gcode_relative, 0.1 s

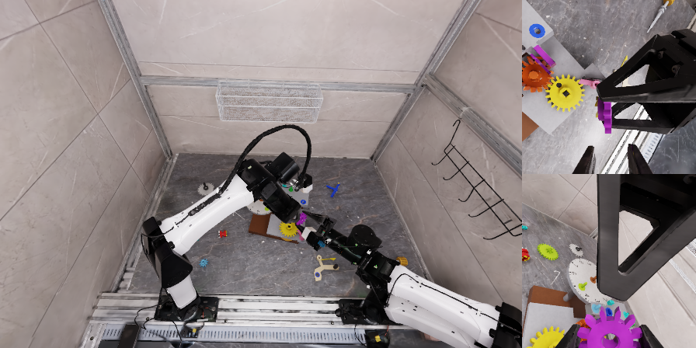R 219 -66 238, 64 77 -9, 58 -40 71, 46. L 209 -27 275, 1 -52 -85, -78 -54 32, 26. Camera -119 83 849, 65 -1 -76, 1 -100 3

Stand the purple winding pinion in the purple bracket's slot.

T1 G91 G1 X0.0 Y0.0 Z0.0 A0.0 B0.0 C0.0 S34.7
T2 G91 G1 X0.2 Y-1.0 Z-2.4 A0.2 B0.2 C-0.3 S26.1
